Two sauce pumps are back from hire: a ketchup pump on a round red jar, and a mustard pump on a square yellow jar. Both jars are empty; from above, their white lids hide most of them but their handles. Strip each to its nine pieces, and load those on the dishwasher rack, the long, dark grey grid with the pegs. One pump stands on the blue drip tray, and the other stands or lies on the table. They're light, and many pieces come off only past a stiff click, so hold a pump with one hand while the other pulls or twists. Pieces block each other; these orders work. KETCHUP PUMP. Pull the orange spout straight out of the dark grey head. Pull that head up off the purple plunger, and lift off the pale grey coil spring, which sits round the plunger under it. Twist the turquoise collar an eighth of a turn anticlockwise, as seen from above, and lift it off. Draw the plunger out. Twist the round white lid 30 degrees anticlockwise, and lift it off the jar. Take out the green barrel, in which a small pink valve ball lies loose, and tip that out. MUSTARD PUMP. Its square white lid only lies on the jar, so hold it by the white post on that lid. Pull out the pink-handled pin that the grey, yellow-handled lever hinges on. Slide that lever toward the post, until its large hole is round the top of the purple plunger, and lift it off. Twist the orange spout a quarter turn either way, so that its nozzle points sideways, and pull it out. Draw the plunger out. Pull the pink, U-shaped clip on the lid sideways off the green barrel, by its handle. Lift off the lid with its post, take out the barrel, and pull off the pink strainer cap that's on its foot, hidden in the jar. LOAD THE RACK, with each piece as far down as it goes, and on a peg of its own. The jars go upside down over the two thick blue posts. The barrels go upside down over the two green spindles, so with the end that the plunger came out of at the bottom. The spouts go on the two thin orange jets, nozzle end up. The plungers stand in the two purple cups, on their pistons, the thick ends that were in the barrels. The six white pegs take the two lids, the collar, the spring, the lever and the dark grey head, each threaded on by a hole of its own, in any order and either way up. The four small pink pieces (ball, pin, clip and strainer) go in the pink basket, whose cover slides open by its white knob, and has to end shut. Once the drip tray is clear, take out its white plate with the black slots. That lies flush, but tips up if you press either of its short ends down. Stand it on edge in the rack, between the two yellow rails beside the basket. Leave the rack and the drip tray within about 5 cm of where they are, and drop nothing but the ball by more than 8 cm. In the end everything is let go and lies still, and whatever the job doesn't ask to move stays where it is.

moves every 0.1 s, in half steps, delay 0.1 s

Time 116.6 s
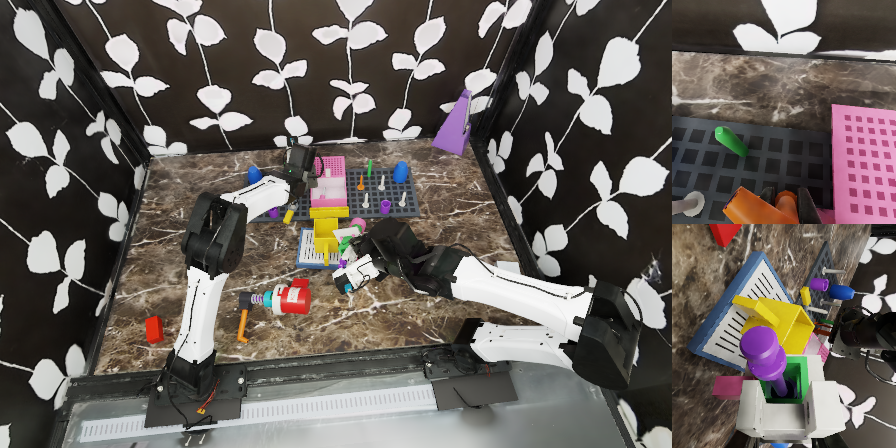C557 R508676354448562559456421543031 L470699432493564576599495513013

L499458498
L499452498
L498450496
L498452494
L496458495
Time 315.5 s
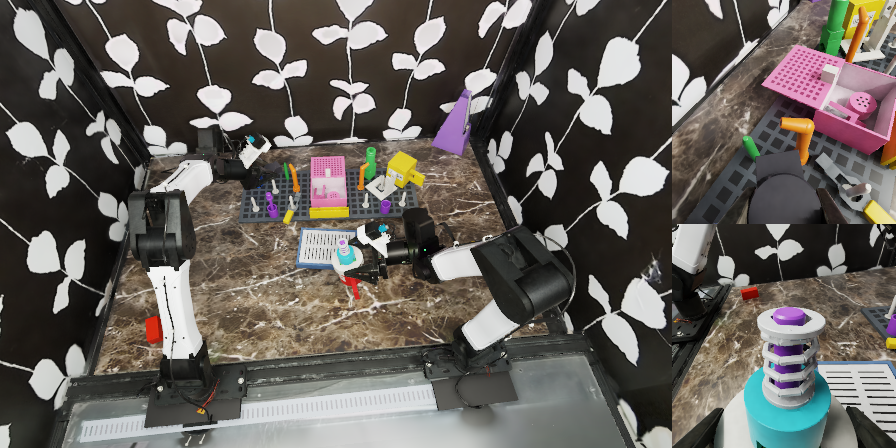C557 R502687351402522498500510599075 L451689424573553543551500414036

L497530519502492506490
L497532514502492506490
L497532512502494506490
L498528510501494506490
L498524510501494506490
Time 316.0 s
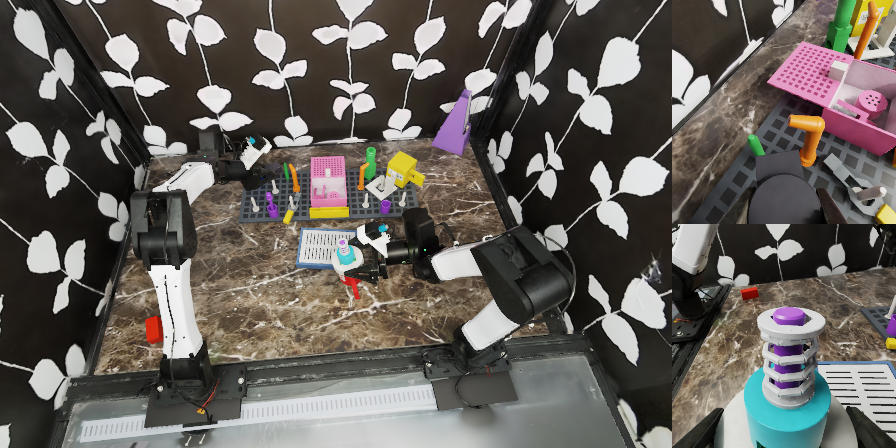C557 R502687351402522498500510600075 L451691425572553545552501415036

L499520509501494506490
L498518510502494506490
L498518510502494506490
L498518510502494506490
L499516507500496504490
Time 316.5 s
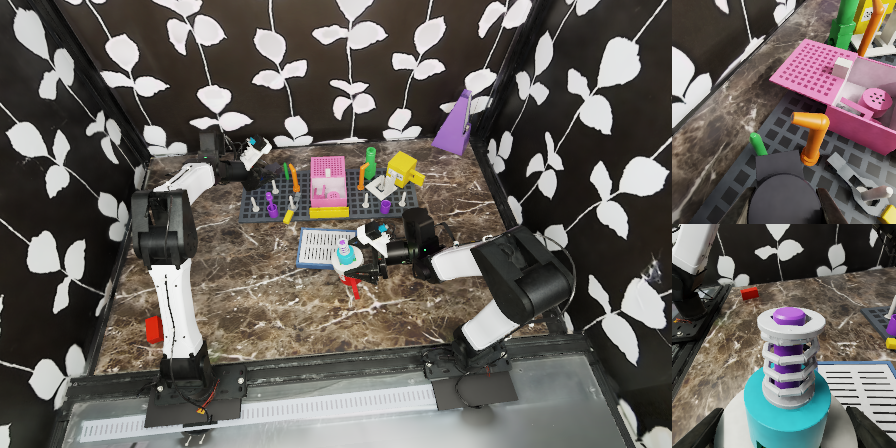C557 R502687351402522498500510600075 L451692426571553546553502415036

L498512505
L501506502
hold
L502496499
L504496498
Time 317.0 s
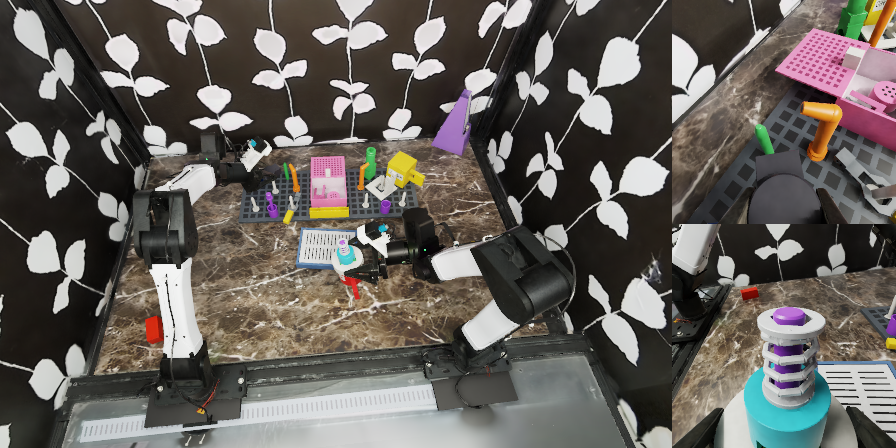C557 R502687351402522498500510600075 L450694427569555547555503416036

L504496498
L504496498
L504496498
L502496499
L502496499
L502496499
L502496499
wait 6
L500498500
L500500500
L502506499
L502510499
L502516499500502500490
L502522499
L502528499
L502534499498504501490
L501538497
L501536497
L501530497
L502528499
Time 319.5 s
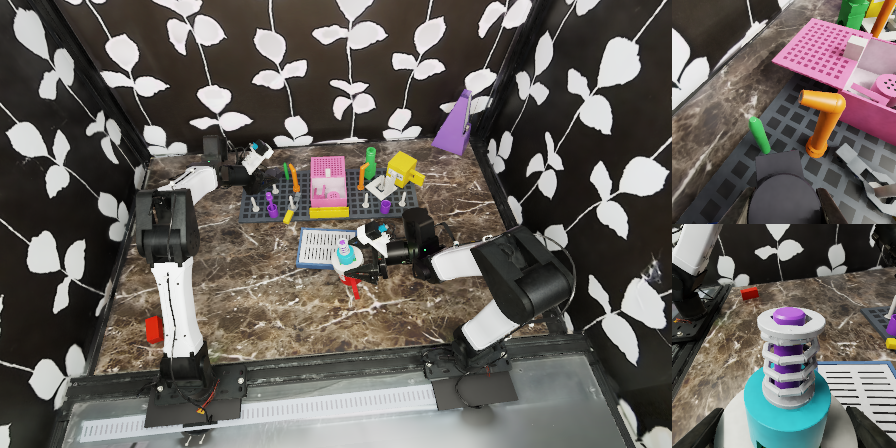C557 R502687351402522498500510600075 L450698427569556546554501416036

L502528499
L501528497
L503524497
L500522496
L500522496
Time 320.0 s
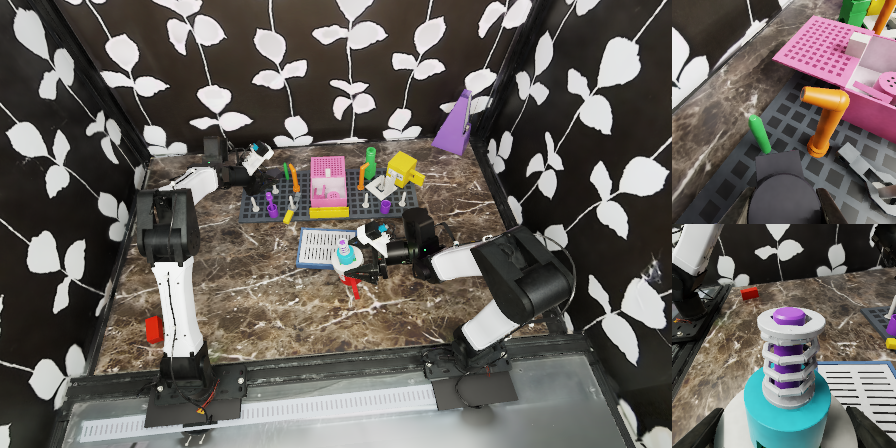C557 R502687351402522498500510600075 L450699427569556546554501416036

L503522497
L501518497
L501512497
hold
hold
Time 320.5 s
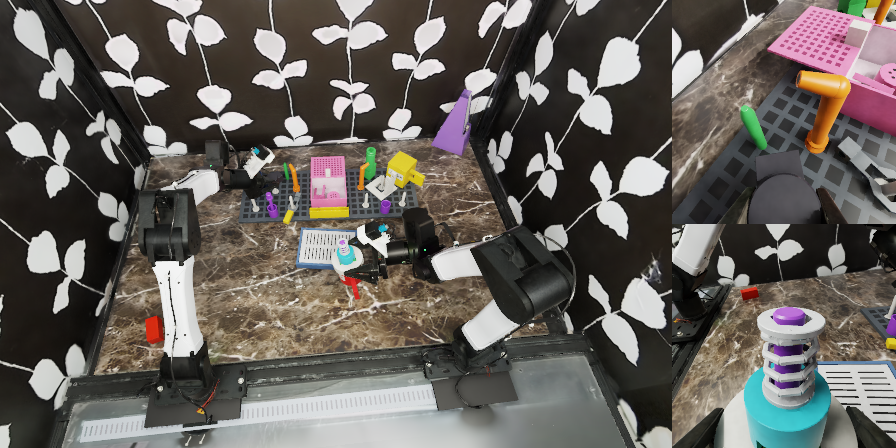C557 R502687351402522498500510600075 L450702426570556545553501415036

L500496500
hold
hold
R487498510503506501490 L500498500500500500514
R475498522503512501490 L500498500500500500512
R454496539504524500490 L500498500500500500510
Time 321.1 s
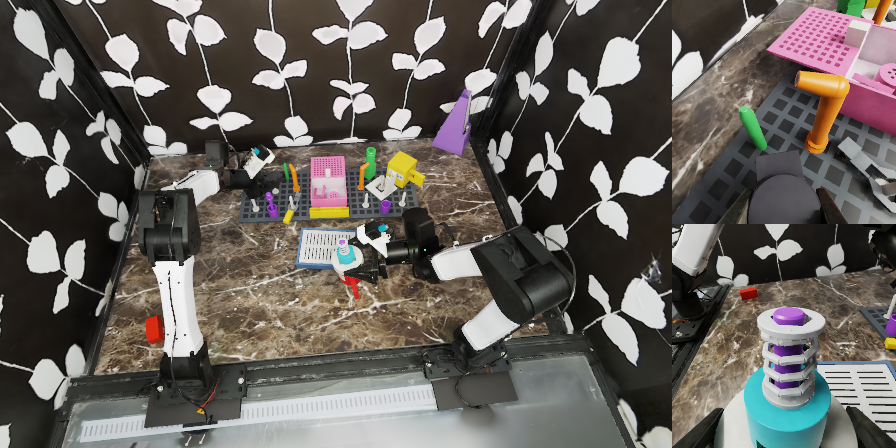C557 R502687352402522499501509600075 L450702426570555545553502415041

R438496557504532500490
R440496563504536500490
R438492573507542501490 L494492496
R437490577508546503490 L489484494
R438490574508544503490 L485480491
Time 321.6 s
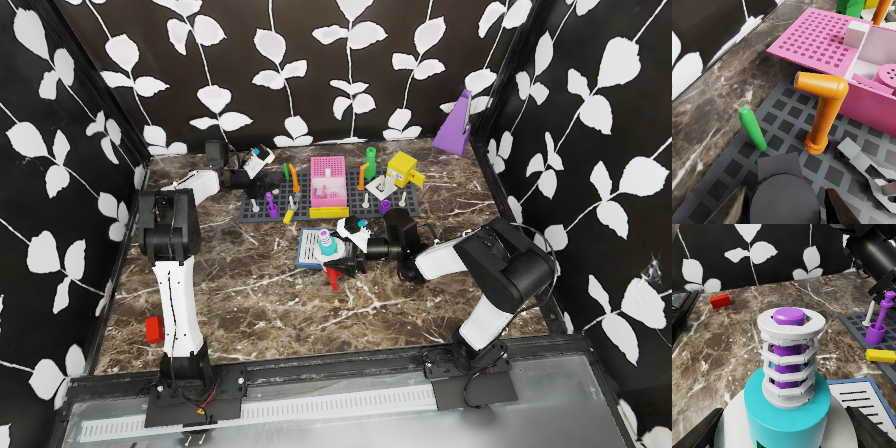C557 R490686358404523512514507599075 L450702426570555545553502415047

R440490578508546503490 L476464484
R440488583508548503490 L470446476
R444488578508546503490 L462432473
R443486579509548505490 L465410465
R443488579509548505490 L475400456499502498500
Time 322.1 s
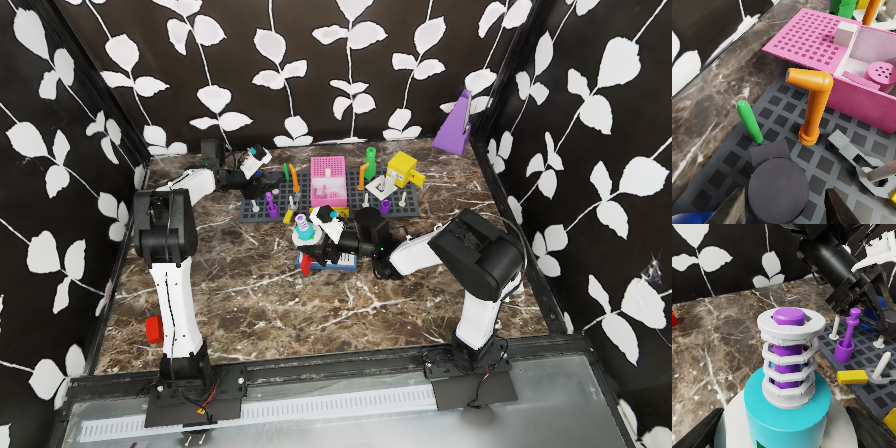C557 R476685369409524533535503594075 L448698423571556544552501415047

R448492572506546504490 L485410454
R465494561506538504490 L495412448497506497500
R481498547503532503490 L500412444494506496500
R488504542503528501490 L504406437494506496500
R491506530501522502490 L500424450494504496500
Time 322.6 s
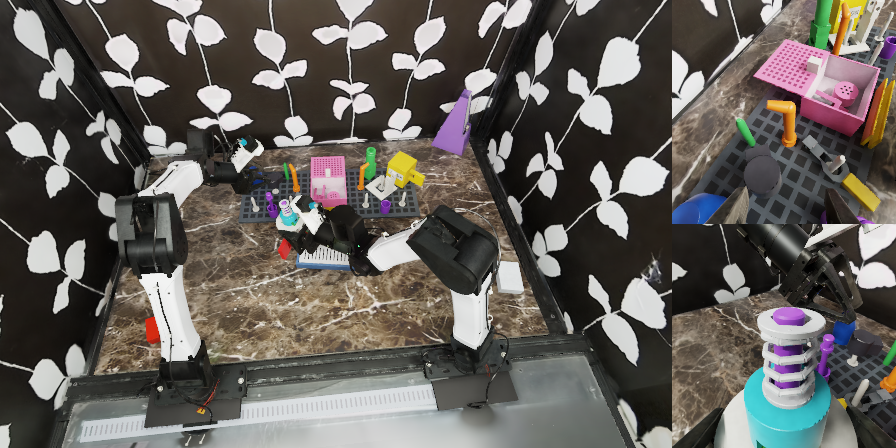C557 R467683378416521550551500586075 L447685417572555542550501413047

R493506520501514502490 L505428446494504496500
R499504513501510502490 L508430438491506495500
R500504511501508502490 L511424430491508495500
R498502512502508504490 L516434415491510495500
R498500510502508504490 L520450404491512493500
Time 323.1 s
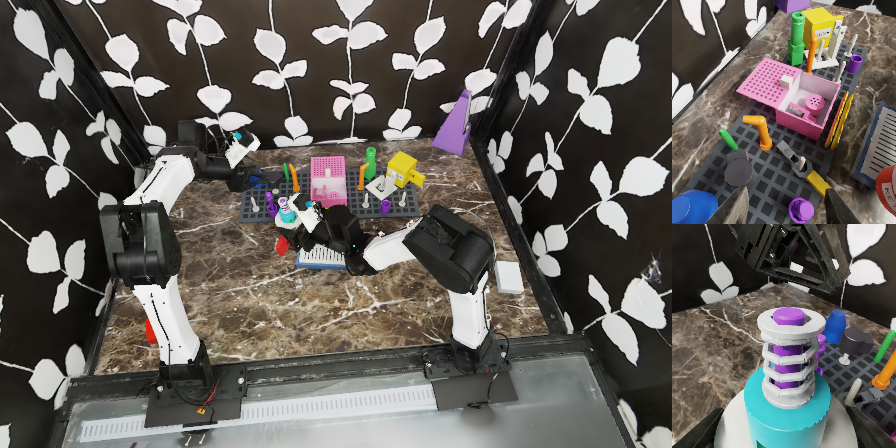C557 R466684380419522555556500583075 L449674409575555537546497411047

R497498508502506504490 L522468399488512492500
R498492505502504506490 L526478404490514491500
R497488503504502505490 L526482413491514493500
R497488503504500505490 L524482424493512494500
R498490501 L519482437495510493500
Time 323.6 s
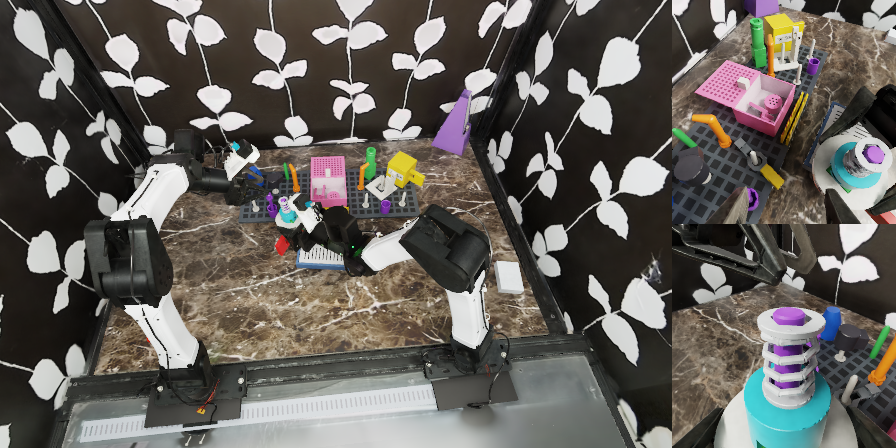C557 R466685382421522557559500581075 L453669392580553528539490409047

R500494500 L516482445496508495500
R499498498 L513482453496506495500
L511482460497506497500
L510484463498504496500
L508484464498504496500
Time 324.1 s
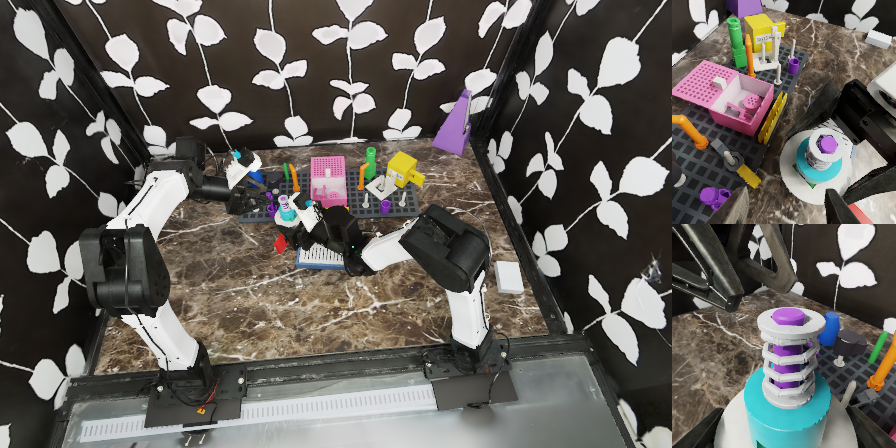C557 R466684382421520558559500581075 L455668385582552524535487407047

L508484464497504497500
L508480468
L508482473
L507484475
L505484481
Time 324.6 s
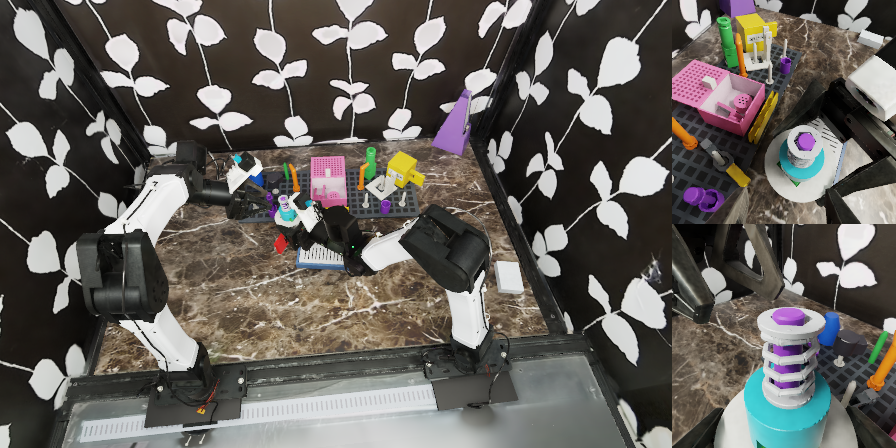C557 R466684382421520558559500581075 L456668382582552523534486407047

L503486481
L504486483
L504484483
L503486486
L502492488
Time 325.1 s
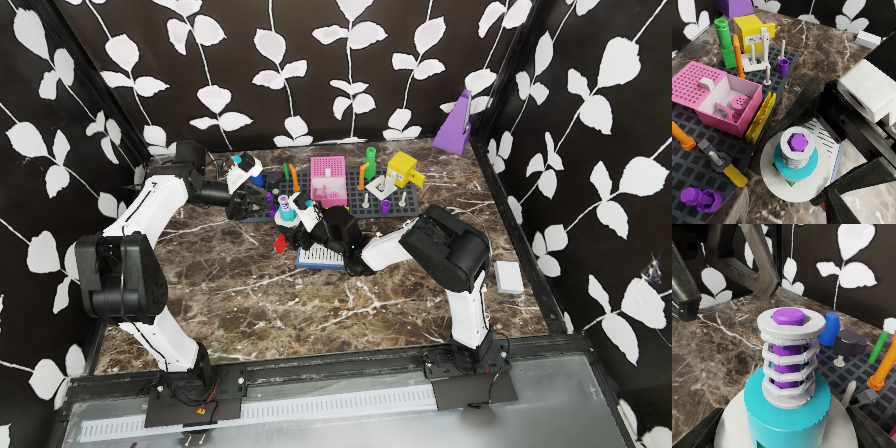C557 R466684382421520558559500581075 L456667380583551522534486407047

L500498496
hold
hold
hold
hold
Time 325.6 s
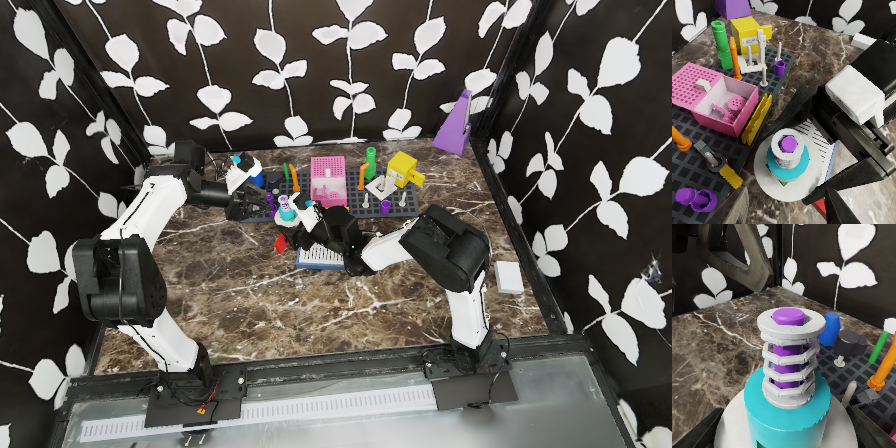C557 R466684382421520558559500581075 L456666379583551522533485407047

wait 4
L509506505499502498500
L518508507
L533512510
L537518515501502497500
L533522516
L525524518
L512518517
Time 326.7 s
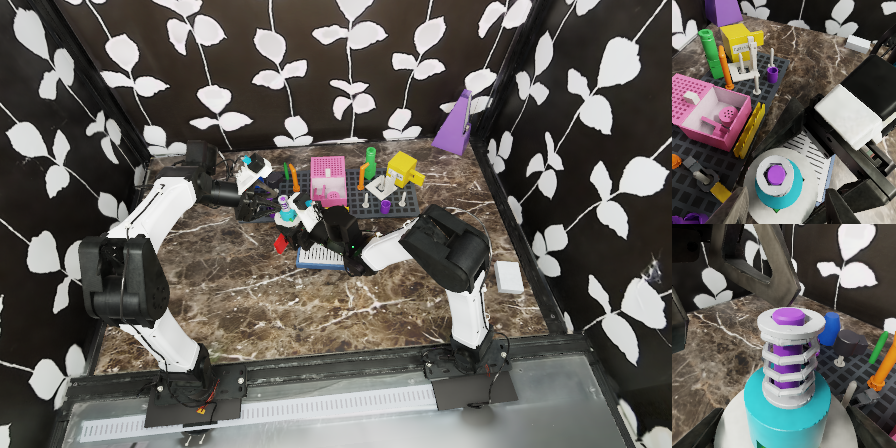C557 R466684382421520558559500581075 L463667379585550519530487405047

L509518516
L509520516
L513524514
L514526513
L511524515496496502500
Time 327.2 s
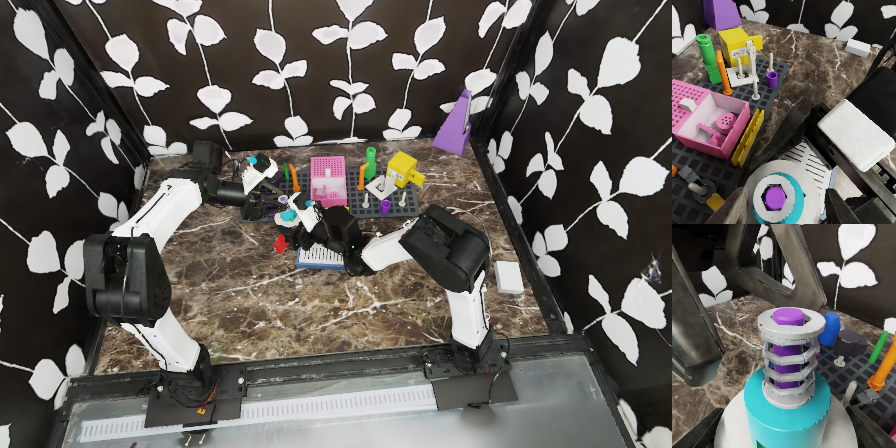C557 R466684382421520558559500581075 L466667380585548519529487405047

L507524517497496503500
L502522514497494503500
L499520513497494503500
L497516512497494503500
L496516511498494505500
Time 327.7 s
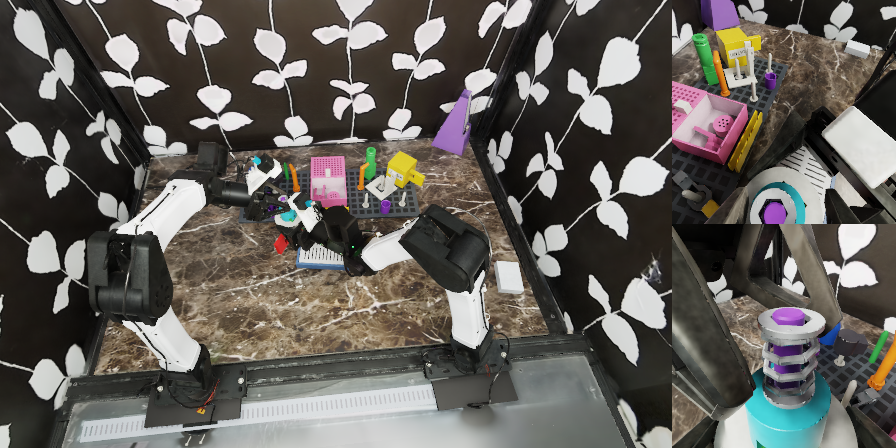C557 R466684382421520558559500581075 L467668381586548519529486405047

L498516510498496505500
L496516511498496505500
L498516510497496503500
L497512508
L498504505
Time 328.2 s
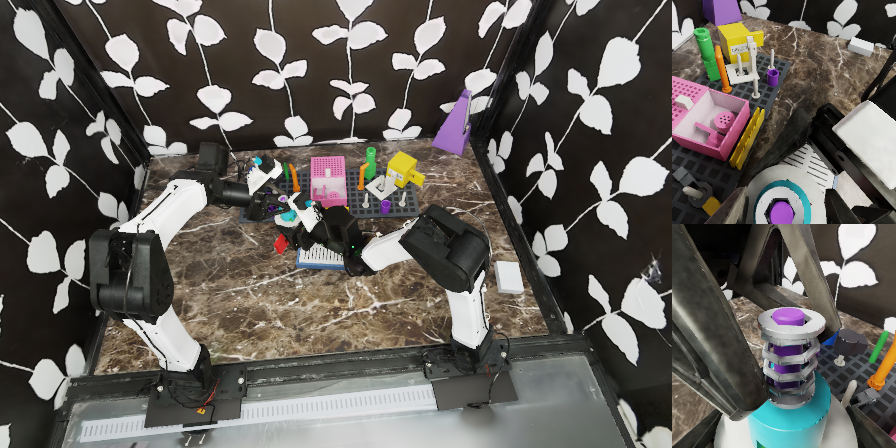C557 R466684382421520558559500581075 L467670382585549519530485406047

hold
hold
hold
L500500500500500500460
L500500500500500500460
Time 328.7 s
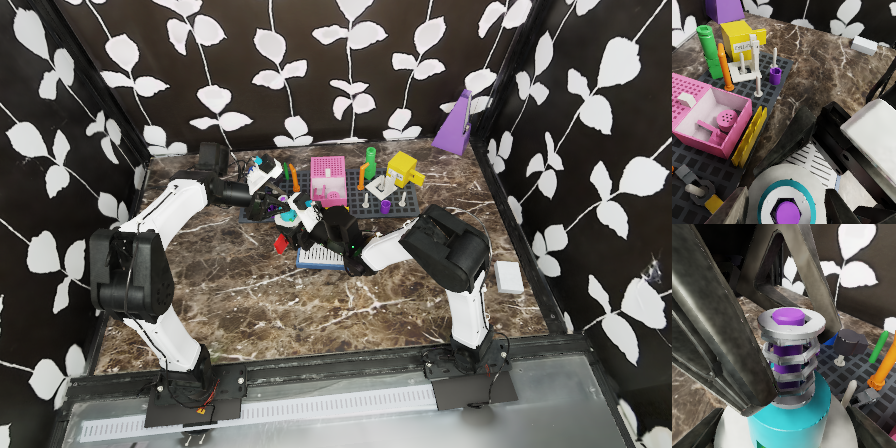C557 R466684382421520558559500581075 L467670382584550520531485406036

L500500500500500500475
L499500498500500500477
L501500497500500500477
L499500498500500500477
L500494500
L500488500
L498482501
L498478501
L496472502
L497468503
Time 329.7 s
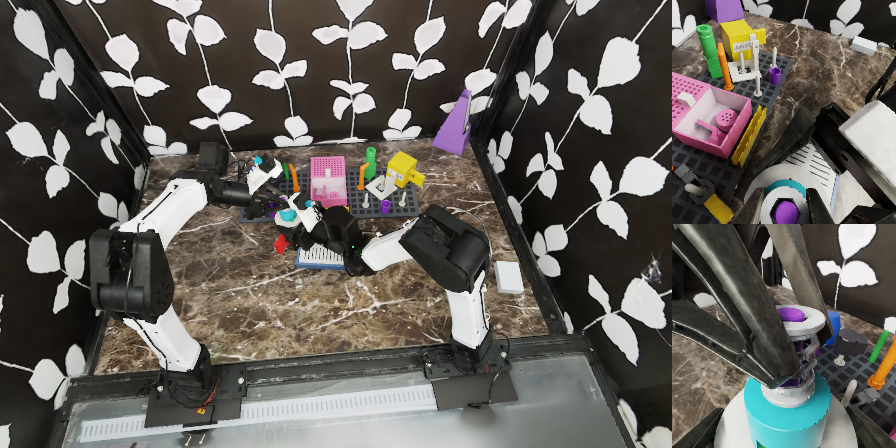C557 R466684382421520558559500581075 L467670382584550520531485406024

L495468504
L494468502
L494468502
L494470502
L494470502
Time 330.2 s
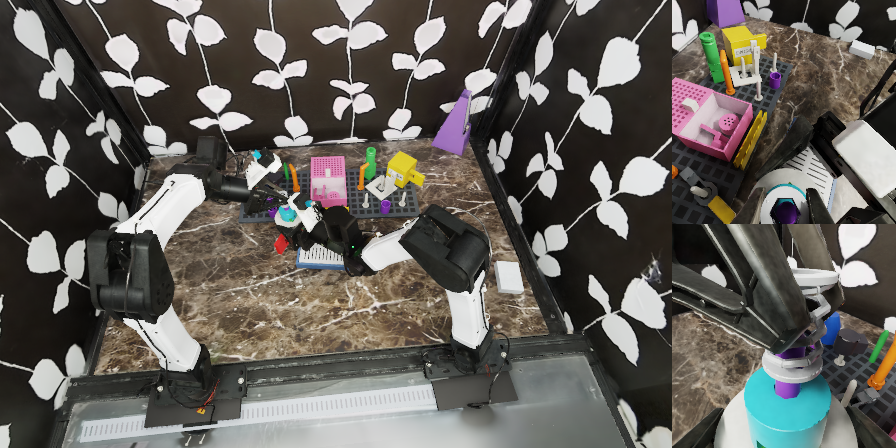C557 R466684382421520558559500581075 L467666382584550520531485406024

L494470502
L494474501
L494474502
L494474502
L494470502
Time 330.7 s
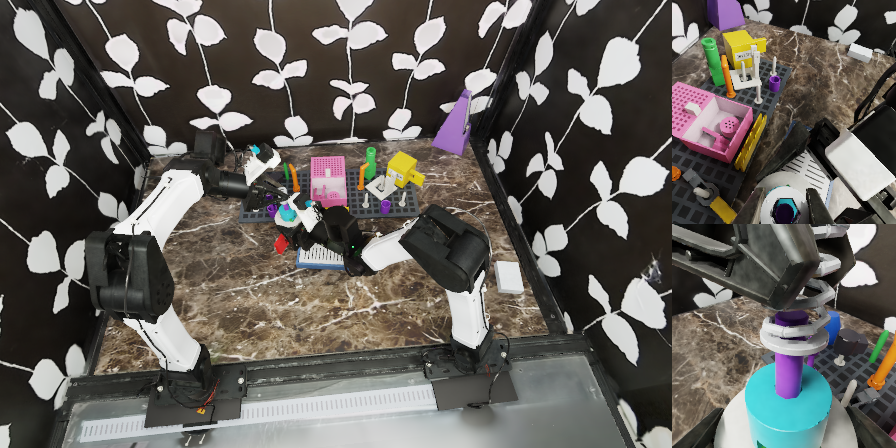C557 R466684382421520558559500581075 L467663383584550519531484406024

L493470503
L492472501
L492474501
L492476501
L493480503
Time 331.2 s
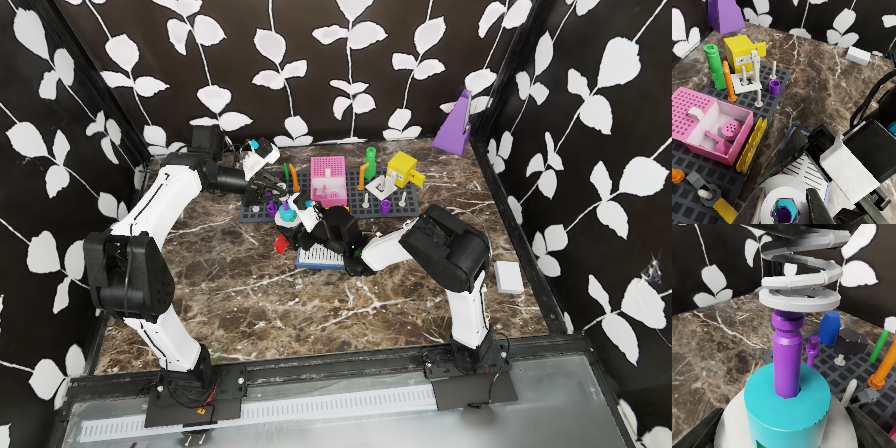C557 R466684382421520557559500581075 L467659383584550519531484406024

L493484503
L493488503
L493488503
L493486503
L493488503
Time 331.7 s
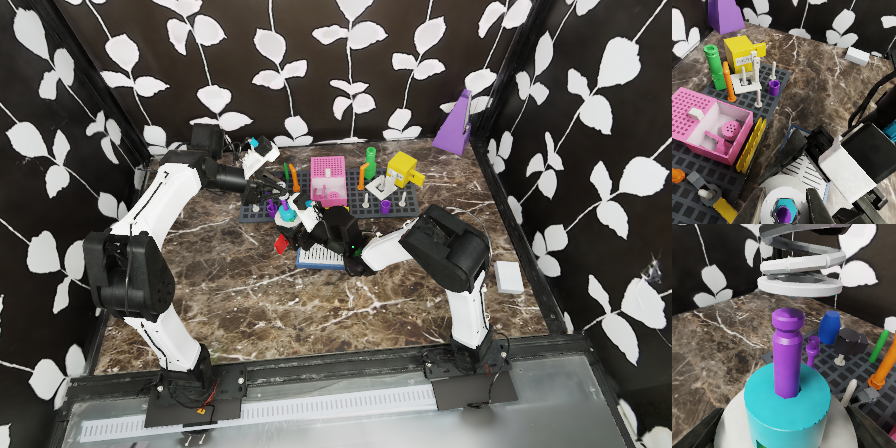C557 R466684382421520557559500581075 L467658383584551519531484406024

L496492500
L499496498
hold
hold
hold
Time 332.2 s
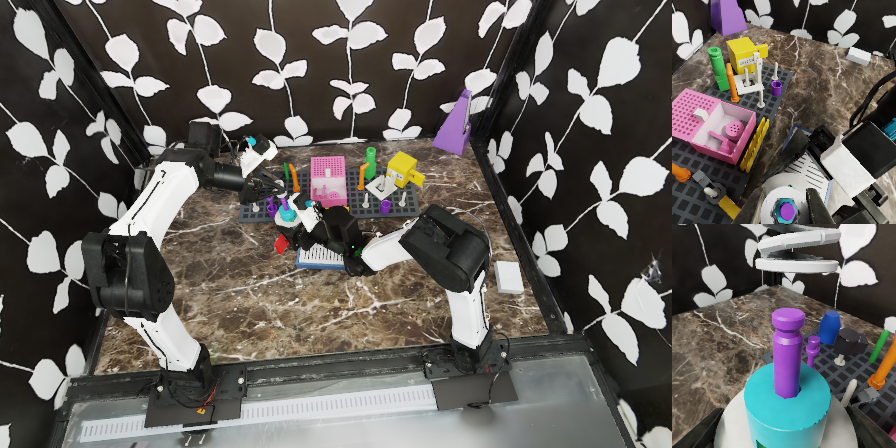C557 R466684382421520557559500581075 L466658383584551520531485406024

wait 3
L490498511504494498490
L478498520507488497490
L456496541513478494490
L440498554514468492490
L447490549516470491490
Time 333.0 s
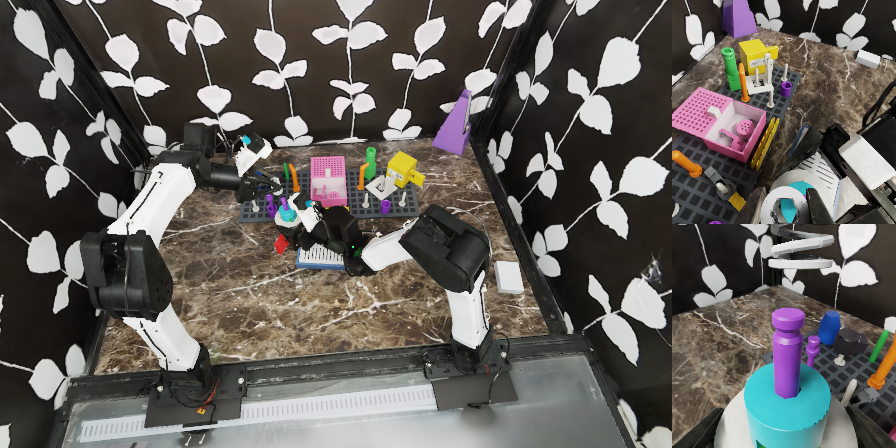C557 R466684382421520557559500581075 L462659387583549526536486408024

L446484552520468491490
L446480556525468492490
L451482549524470494490
L451504549522472495490
L457524547522472495490
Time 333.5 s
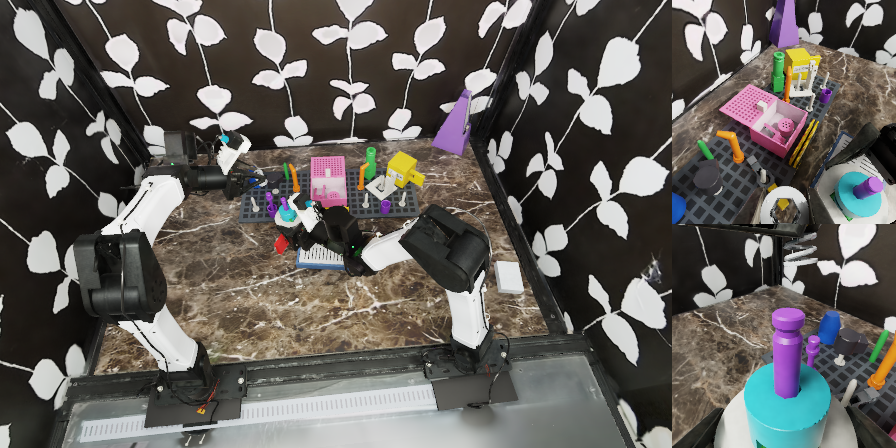C557 R466684382421520557559500581075 L451661396580542543552490415024

L458534544521472498490
L457546547519472498490
L457552551522474499490
L457568551519474498490
L465556541513478501490
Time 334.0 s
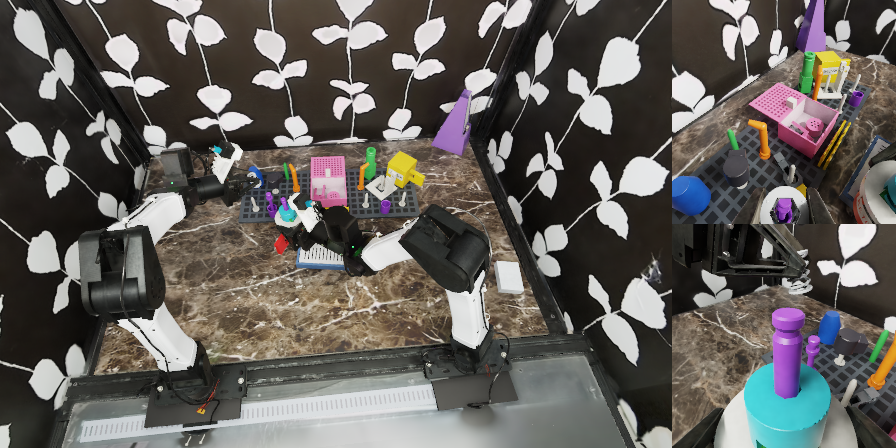C557 R466684382421520557559500581075 L445671401575535556561494421024

L468548538513478501490
L468538538516478502490
L467544534515478500490
L468548531511480500490
L475530524509484501490
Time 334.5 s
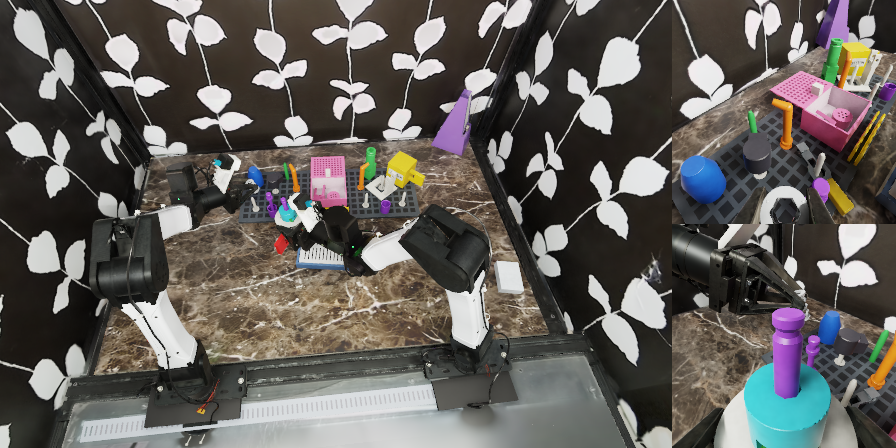C557 R466684382421520557559500581075 L441682406571532562567496425024

L480520519510486502490
L484518513510488502490
L485526511505488502490
L486532508503488501490
L486528508503488501490
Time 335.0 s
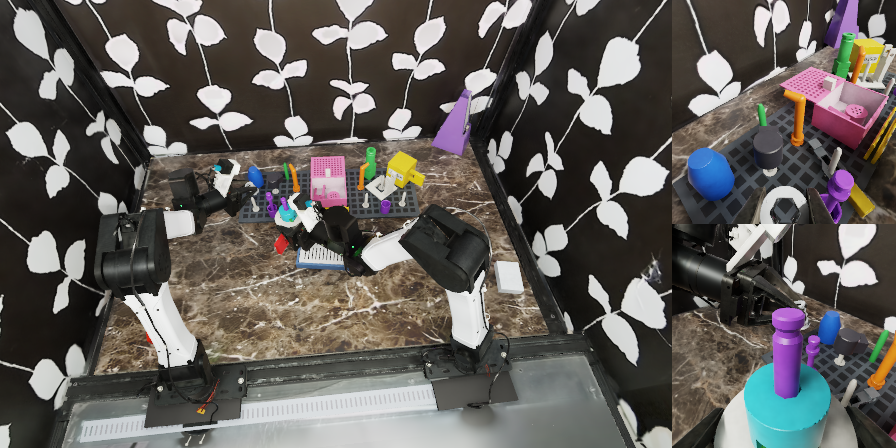C557 R466684382421520557559500581075 L439687408570530565569499427024

L486522508503488501490
L486522508503488501490
L488524507501488502490
L487522506501490502490
L487518506501490502490
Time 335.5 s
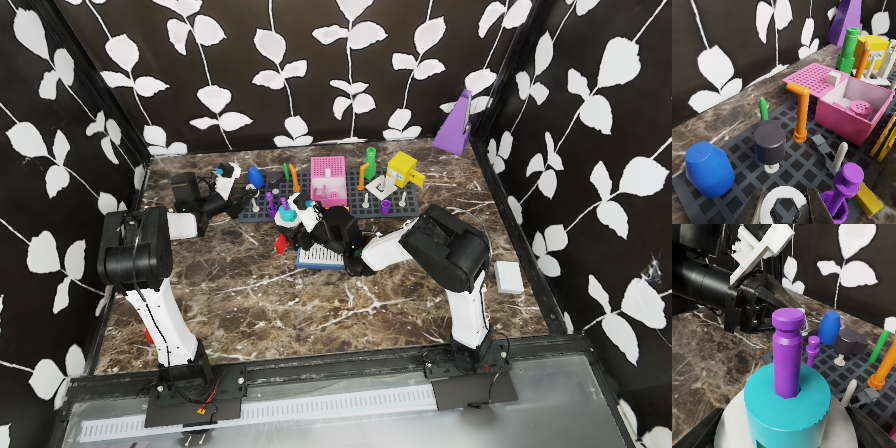C557 R466684382421520558559500581075 L439690409569529566569499428024

L488512503501490502490
L488510503501490502490
L488510503501490502490
L488510503501490502490
L491508504501492502490
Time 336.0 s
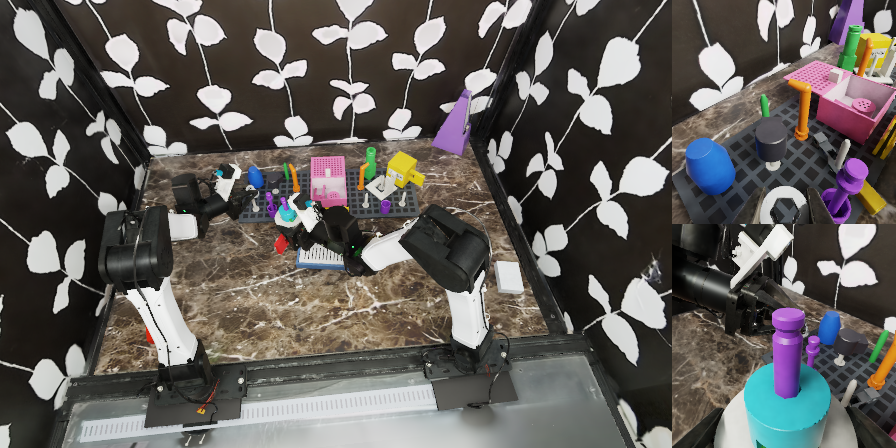C557 R466684382421520558559500581075 L439691409568529567570499429024

L493504505500494500490
L495502504
hold
hold
hold
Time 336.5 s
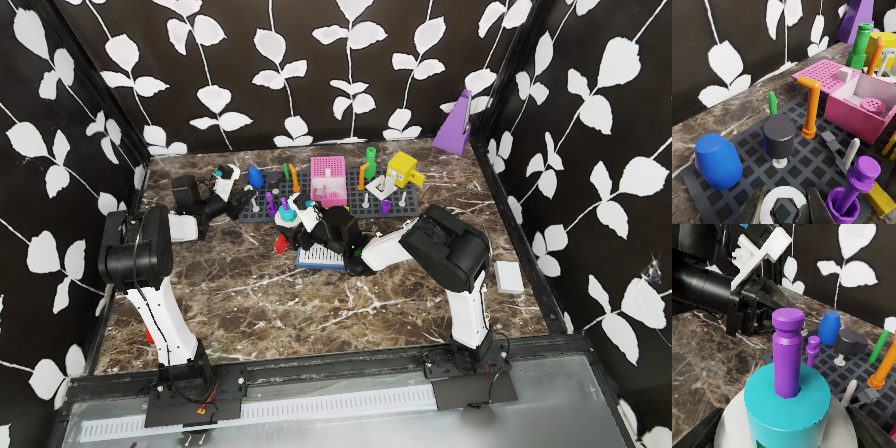C557 R466684382421520558559500581075 L437692410566529570573500431024

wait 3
L501502497497500503490
L501502497493500505490
L500504500486500513490
L500500500482500519490
L500490504482502523490
L500486500480502524490
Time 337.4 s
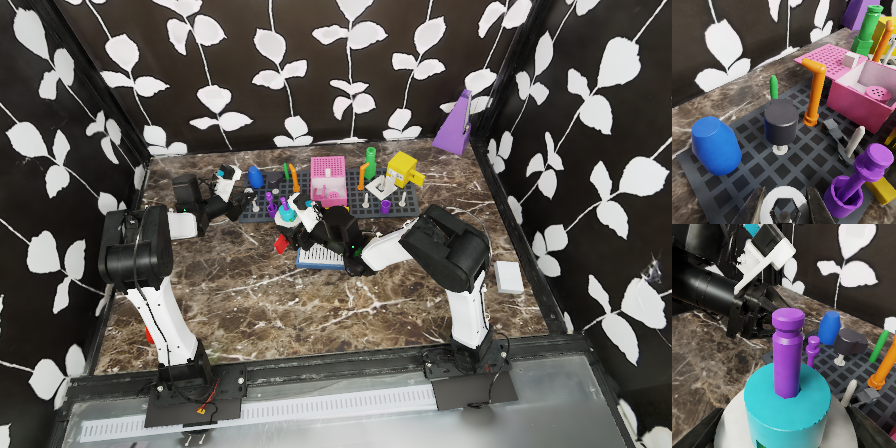C557 R466684382421520558559500581075 L437695409564536568574497432024

L501482497481502526490
L505480496480502528490
L505480496484502524490
L502480495487502521490
L501480493493502514490
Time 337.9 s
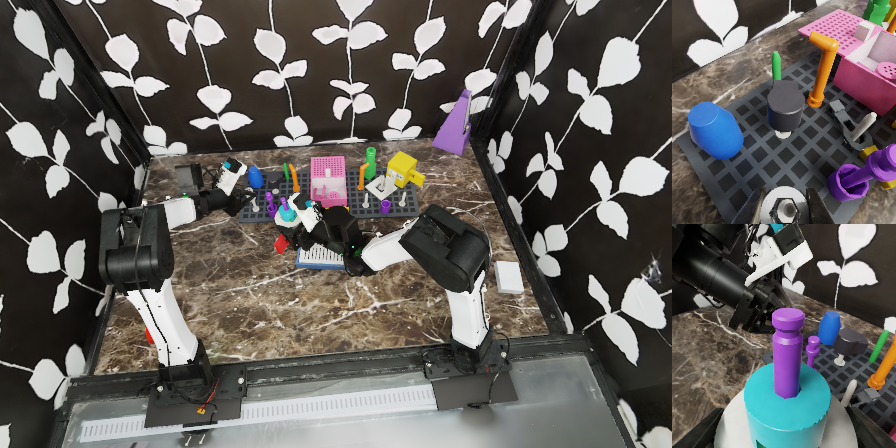C557 R466684382421520558559500581075 L436696410558554561574496433024

L500478496498502512490
L501474497501502508490
L503474497501502508490
L503474497502502506490
L501474497
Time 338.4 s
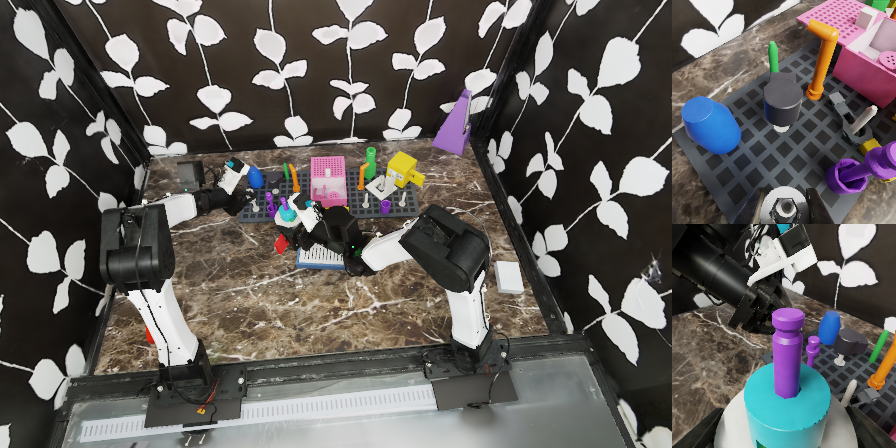C557 R466684382421520558559500581075 L436697410557558559574497432024

L501478497
L503486501
L503494503
L502496506
L502494506
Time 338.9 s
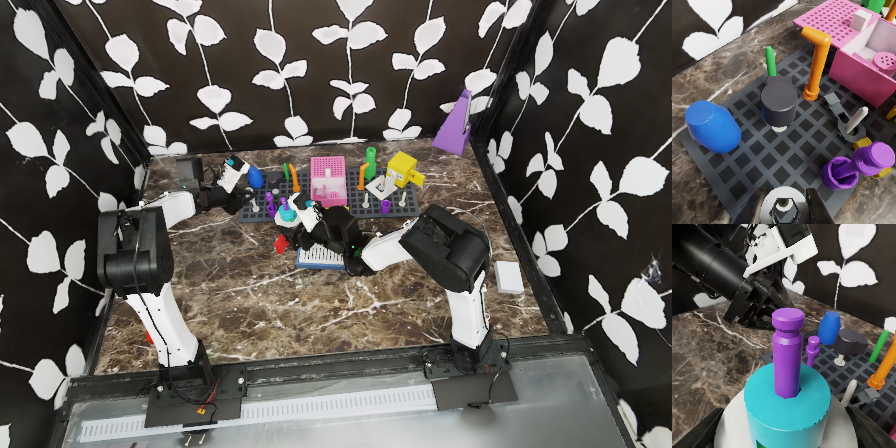C557 R466684382421520558559500581075 L436694409556559558573498432024

L502496506
L502496504
L502496504
L502496504
L502498504
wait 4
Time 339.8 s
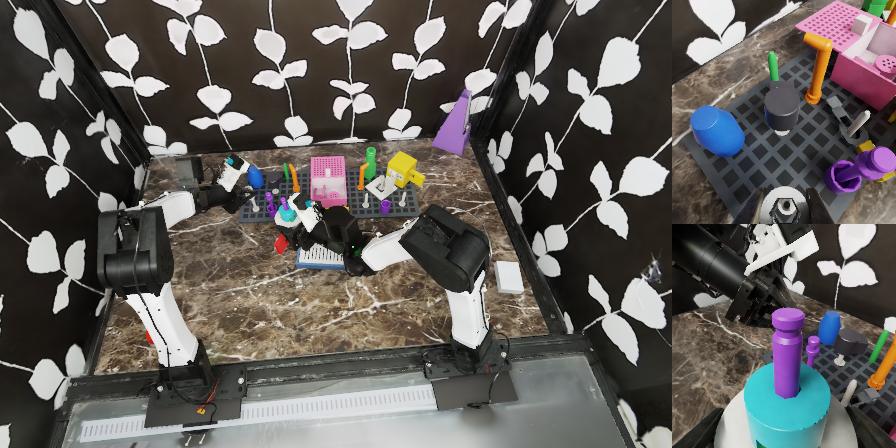C557 R466684382421520558559500581075 L436693410556558559573499432024

hold
L502504499
L502506499
L502512499
L500516500
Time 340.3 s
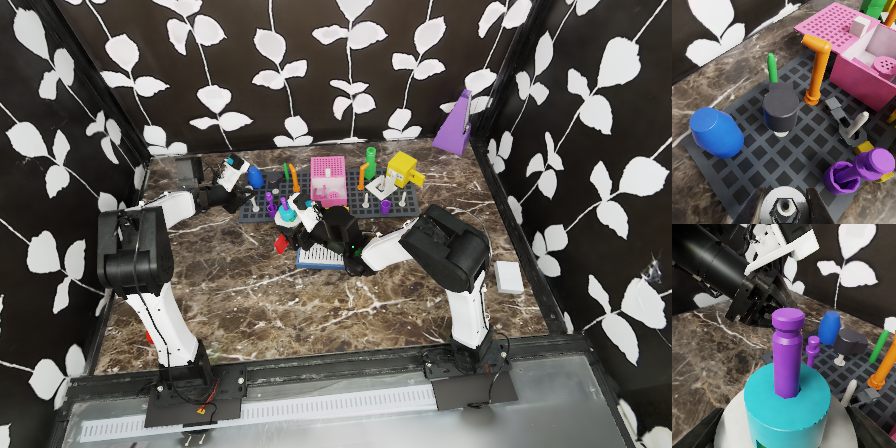C557 R466684382421520558559500581075 L436693410556558559573499431024

L500522500
L501530497
L500532496
L501540493493498499490
L501546491493498499490
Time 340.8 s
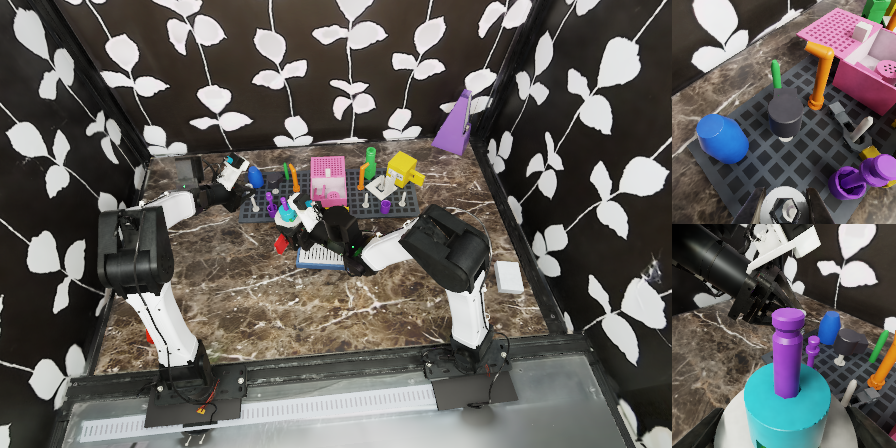C557 R466684382421520558559500581075 L436693411556556561573502432024

L502550488491498499490
L500554489491498499490
L500554489491498499490
L500550489491498499490
L499552487489498500490
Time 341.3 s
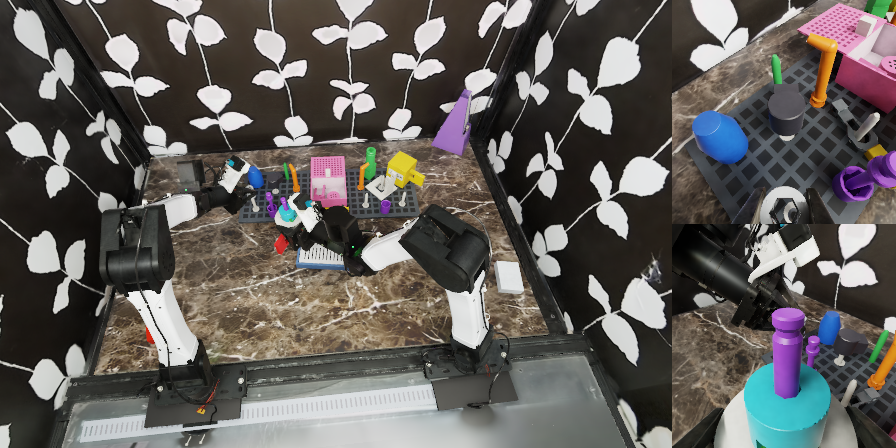C557 R466684382421520558559500581075 L436695411556555562573503431024

L498558486487498499490
L497564484487498499490
L498570481485498500490
L498576479483496501490
L497582477481496502490
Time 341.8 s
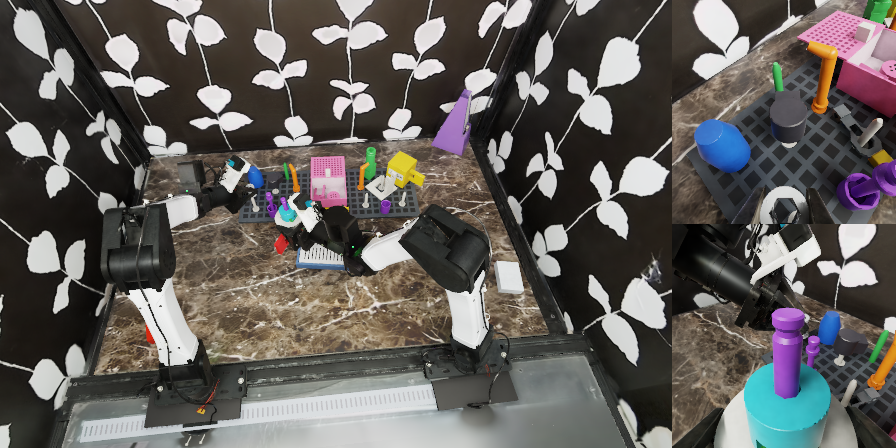C557 R466684382421520558559500581075 L437695413557552563572505431024

L496584476479496502490
L495588474477494501490
L500500500500500500490
L500500500
hold
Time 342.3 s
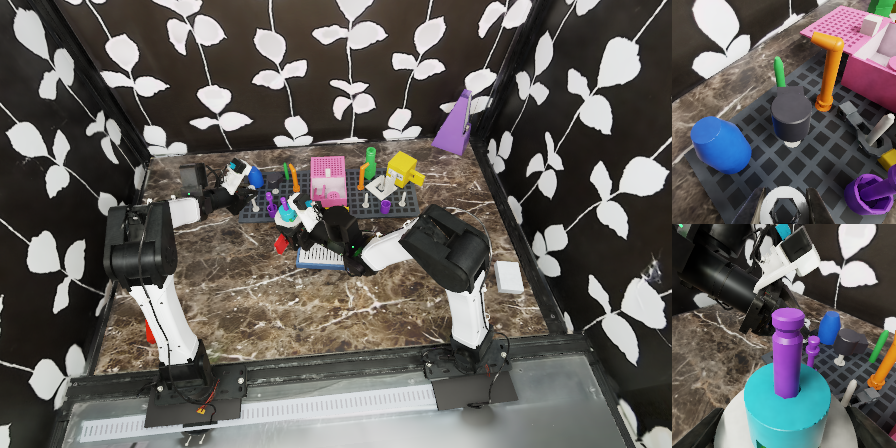C557 R466684382421520558559500581075 L437697414557551564572506431024

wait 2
L499496498
L499490498
L499476498
L501462497
L500460496
L500460496
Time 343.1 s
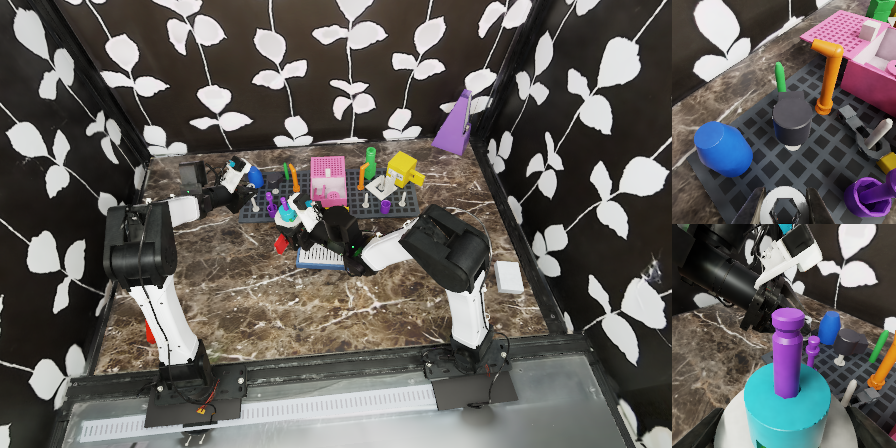C557 R466684382421520558559500581075 L437695414558551564572506430024

L499472494
L501486493
L501492491
L499492494
L499490494
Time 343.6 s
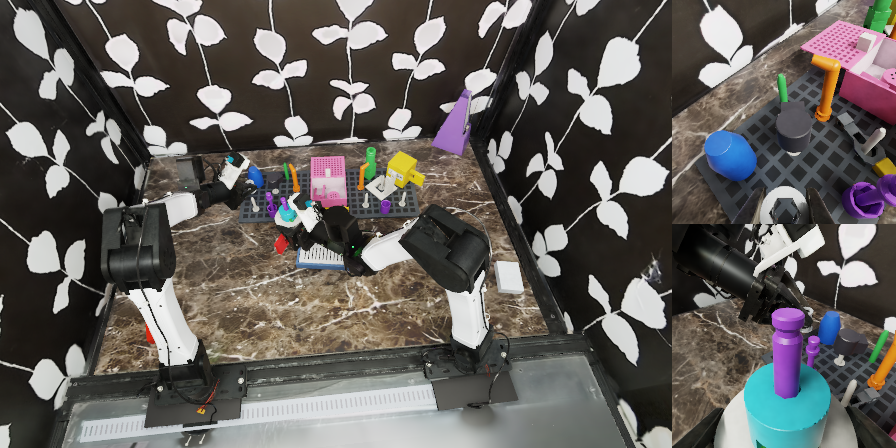C557 R466684382421520558559500581075 L437692414558551564572506430024

L499490494
L500490496
L501492497
hold
hold
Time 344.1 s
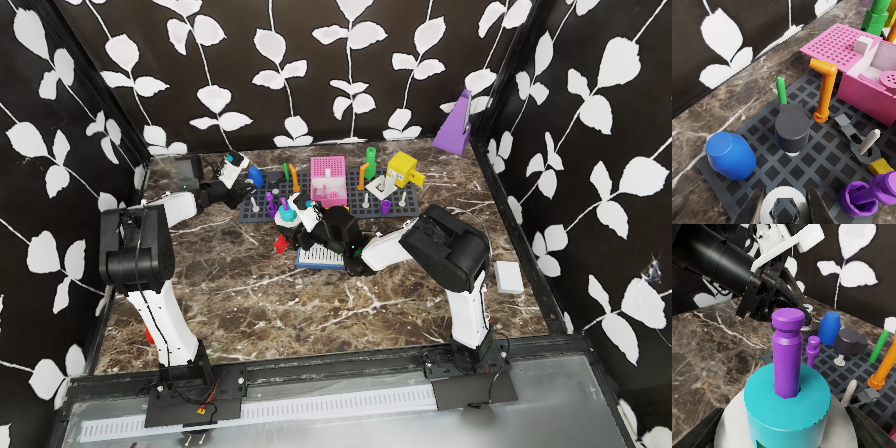C557 R466684382421520558559500581075 L437691414558551564572506430024

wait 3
L499504498498498501490
L498506496496498502490
L498510490492498501490
L497512484487498501490
L496512486490496502490
L496510486488496503490
